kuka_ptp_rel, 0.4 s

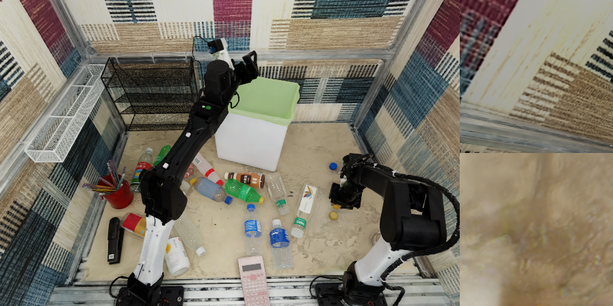R joints -9 98 57 -43 -1 15, 300 -352 22, 8 -1 -100, -41 -91 -2, 29. L joints -28 129 140 -3 -5 -30, 587 4 460, 91 -40 13, -40 -76 51, 83. Camera -119 49 868, 63 0 -78, -2 -100 -2

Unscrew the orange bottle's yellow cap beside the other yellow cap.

R: PTP_REL {A1 -0.11, A2 -0.61, A3 0.93, A4 -1.68, A5 0.07, A6 0.04}
R: GRIP(41.6)
L: PTP_REL {A1 -0.46, A2 -9.20, A3 -9.57, A4 -1.23, A5 -0.46, A6 -0.87}
L: GRIP(77.7)
